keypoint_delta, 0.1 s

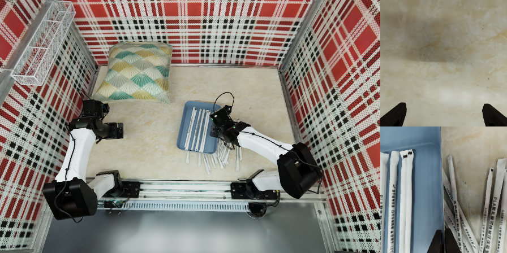R 127 866 453, -10 84 53, 96 21 -16, 2. L -358 818 414, -2 93 36, 100 0 7, 86. Camera 944, -1 88 48, 100 1 0

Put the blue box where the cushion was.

R534507524494502492485501495 L500500500505500500496500499
